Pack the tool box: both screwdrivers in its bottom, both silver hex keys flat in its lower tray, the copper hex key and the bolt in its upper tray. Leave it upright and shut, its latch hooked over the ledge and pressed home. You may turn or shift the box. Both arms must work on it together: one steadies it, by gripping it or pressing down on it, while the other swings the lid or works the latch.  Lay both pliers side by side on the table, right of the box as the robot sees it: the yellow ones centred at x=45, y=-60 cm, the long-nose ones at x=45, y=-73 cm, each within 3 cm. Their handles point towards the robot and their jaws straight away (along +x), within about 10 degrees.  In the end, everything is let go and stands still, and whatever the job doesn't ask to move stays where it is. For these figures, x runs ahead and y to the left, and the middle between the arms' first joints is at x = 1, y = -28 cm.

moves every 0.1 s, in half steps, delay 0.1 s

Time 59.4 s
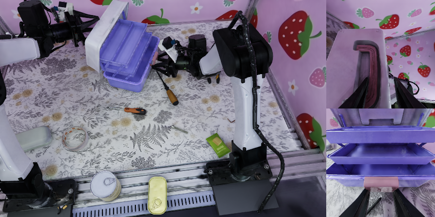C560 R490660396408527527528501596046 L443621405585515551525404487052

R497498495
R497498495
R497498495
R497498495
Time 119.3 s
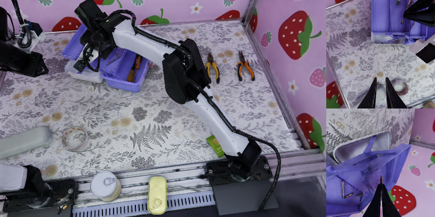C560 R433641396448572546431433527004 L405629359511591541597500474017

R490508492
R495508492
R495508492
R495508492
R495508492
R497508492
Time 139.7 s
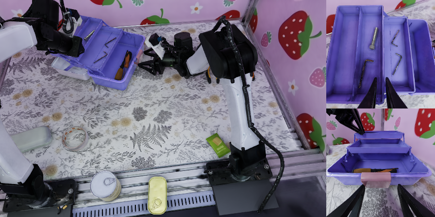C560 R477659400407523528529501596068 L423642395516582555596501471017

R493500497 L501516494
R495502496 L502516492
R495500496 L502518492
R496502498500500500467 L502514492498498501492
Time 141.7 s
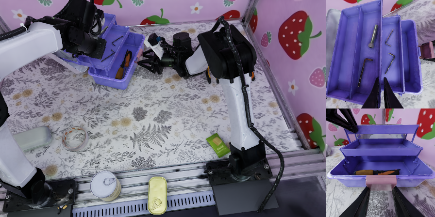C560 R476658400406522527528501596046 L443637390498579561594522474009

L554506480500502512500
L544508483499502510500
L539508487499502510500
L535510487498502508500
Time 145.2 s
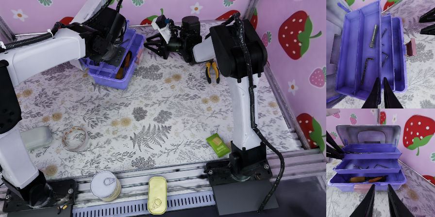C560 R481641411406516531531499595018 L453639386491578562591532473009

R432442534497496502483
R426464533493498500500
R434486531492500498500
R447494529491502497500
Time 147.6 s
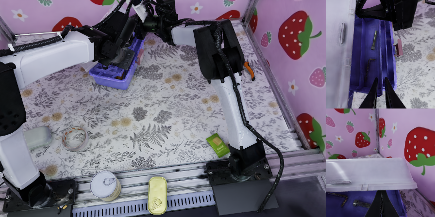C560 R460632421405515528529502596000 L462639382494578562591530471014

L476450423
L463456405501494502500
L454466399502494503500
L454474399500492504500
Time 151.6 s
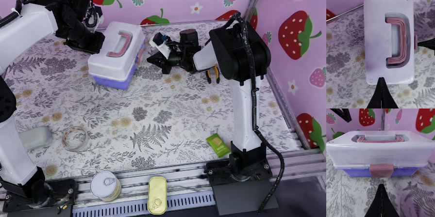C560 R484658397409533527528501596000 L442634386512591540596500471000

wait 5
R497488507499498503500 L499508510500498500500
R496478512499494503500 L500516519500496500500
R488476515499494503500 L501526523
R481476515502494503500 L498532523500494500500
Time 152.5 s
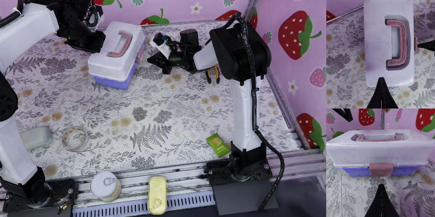C560 R484657399409533527529501596000 L443636388512591541596500471000

R474484507502494503500 L497526514
R472494501 L497520509
R475498502 L498520504
R478502500 L497528499
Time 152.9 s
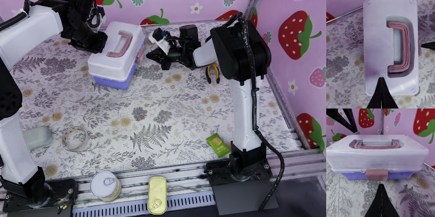C560 R483654400409531527528499596000 L444637391512590543596500471000

R483506499 L494534494496496500500
R487508499 L493540493494496502500
R487508499 L493540493494496502500
R488508500 L494538494494496502500
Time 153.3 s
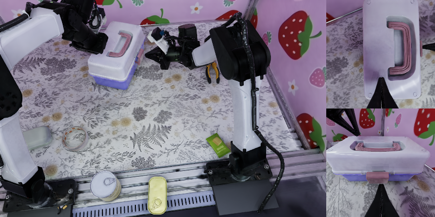C560 R482654400409531527528499596000 L443640391512590543596500472000

R482510502 L495532492494496502500
R479512501 L495526492496496500500
R478516500 L494522490496496500500
R479514501 L494520490496496500500
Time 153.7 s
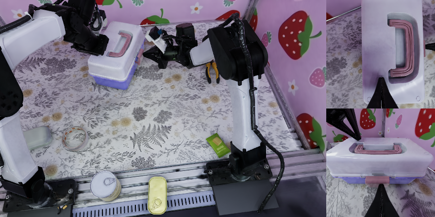C560 R479654400408530525526500597000 L444641391513589543596500472000

R484518505 L494520490494496502500
R489524505 L492520488494496502500
R493530507 L494520487494496502500
R493532507 L494520487494498502500
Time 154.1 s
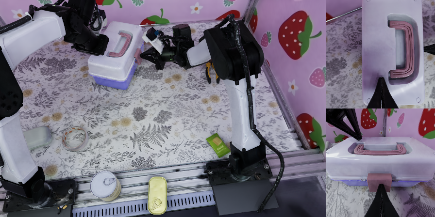C560 R477656400408531523525502597000 L444641392513589544596500473000

R491528508 L494520487492498503500
R489528509 L494520487491500504500
R487524509 L494520487491500504500
R484522508 L494518487491500504500
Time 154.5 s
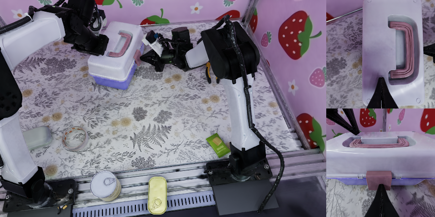C560 R476660401408531523525502597000 L444641392513589544596499473000

R481520507 L494518487491500504500
R481516507 L494518487492500503500
R485512507 L494518487492500503500
R489506505 L494518487492500503500
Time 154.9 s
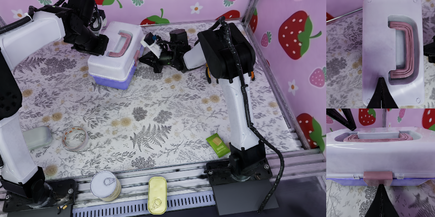C560 R475662402408532524526503597000 L444641392513589544596500473000

R488498503 L494518487492500503500
R488492503 L494518487492500503500
R488488503 L494518487492500503500
R488484503 L494518487492500503500
R488484503 L494518487492500503500
R488484503 L494518487492500503500
R488484503 L494518487492500503500
R488484503 L494518487492500503500
R488484503 L494518487492500503500
R489484502 L494518487492500503500
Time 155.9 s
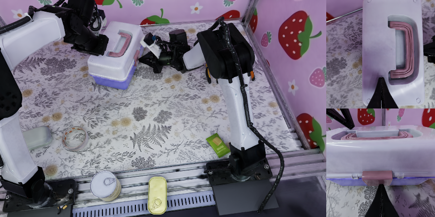C560 R475663402409533525527503596000 L443641392513589545596500473000

R491484501 L497518488492500503500
R493486500 L499518487492500503500
R494486499 L499518487492500503500
R494486499 L499518487492500503500
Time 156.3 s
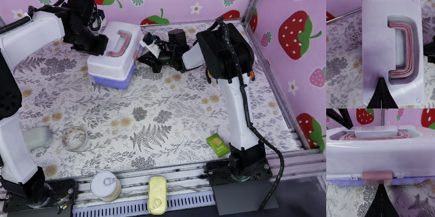C560 R474662402409533526528502596000 L443641392512589545597500474000

R494486499 L499518487492500503500
R494486499 L499518487492502503500
R496486498 L499518487491502501500
R496488498 L499518487491502501500
R496488498 L500518486491502501500
R496488498 L500518486491502501500
R496488498 L500518486491502501500
R496488498 L500518486491502501500
R496488498 L499518487491502501500
R499490498 L500518486491502501500
R499492498 L501518487491502501500
R500496500 L503518486491502501500
L503518486491502501500
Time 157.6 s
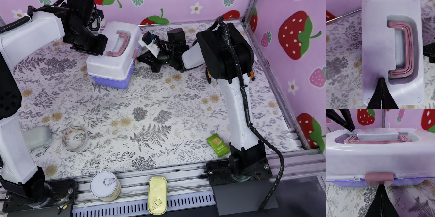C560 R473661402409532525527501596000 L442641392512589545597500474000

R519494497 L503518486491502501500
R537488491 L503518486491502501500
R558484486500500500540 L503490486491502501500
R576494485496502498540 L505462485491502501500
R598516487491506494540 L500434471493502500540
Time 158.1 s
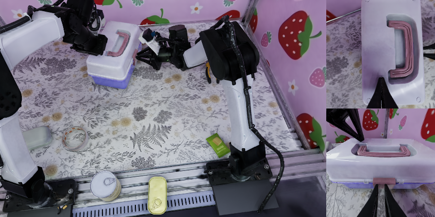C560 R474653399406527522522497597026 L442641391511590543597501474000

R617540486485510491530 L498410461497502499540
R598558489481512489522 L494392442507502496536
R566564491478510488508 L491372427515504493511
R541570493478510488500 L498376449522504490506
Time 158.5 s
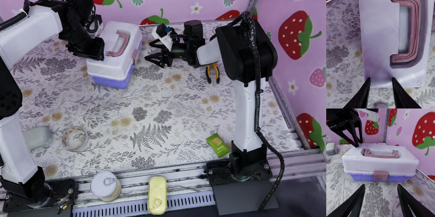C560 R486646399406523524523493597068 L438639380506595530597502475049

R532574491475510487500 L508392483527504490500
R533574493475510487500 L516420514527502490500
R533574493475510487500 L519442521522502490500
R528566496478510488500 L518442524522502490500
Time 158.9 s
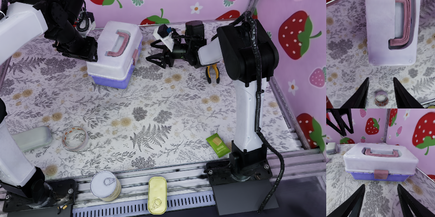C560 R486649397406525523522495597068 L437632375507595531597502475049

R524554501482510490500 L519440526524504489500
R519542507487508491500 L518442524524502489500
R510532505491506494500 L515444524522502490500
R504524502493504497500 L513452520519502493500
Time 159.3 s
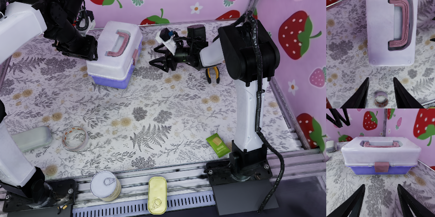C560 R489654397408530524526500597068 L437629376509593536597501475049

R500514500 L509470513511502495500
R498504501 L506492506
L503506501
R498496501 L502506499
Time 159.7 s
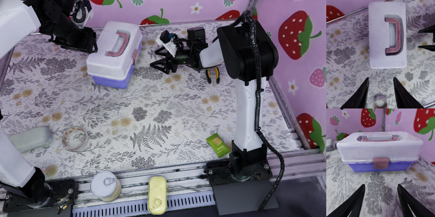C560 R489656397408532525527502596068 L439624378511590542597500474049

R498496501 L500508500
R498496501 L499506498
R498496501 L499506498
R498496501 L499506498
R498496501 L499506498
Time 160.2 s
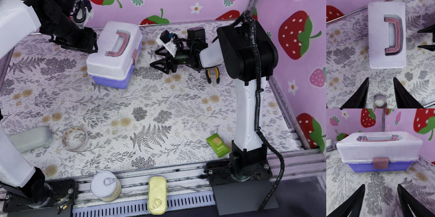C560 R489656397408531525527502596068 L439624378511590542597500474049

L499506498
L500506500
L500506500
L499506498
L499506498
L499506498
L499506498
L499506498
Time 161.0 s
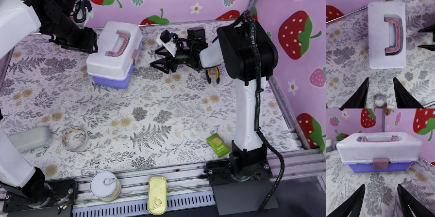C560 R489656398408531525527501596068 L439625378511590541597500474049

hold
hold
hold
hold
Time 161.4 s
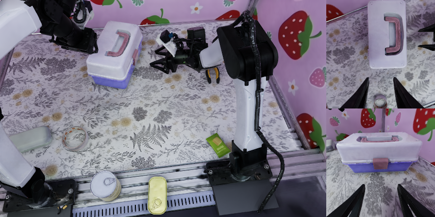C560 R489656398408531525527501596068 L439625378511591541597500474049

hold
hold
hold
hold
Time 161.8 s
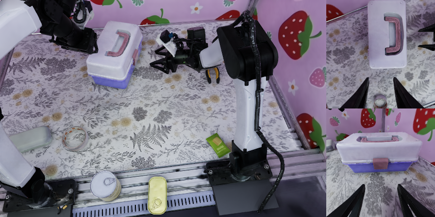C560 R489656398408531525527501596068 L439625378511591541597500474049

done
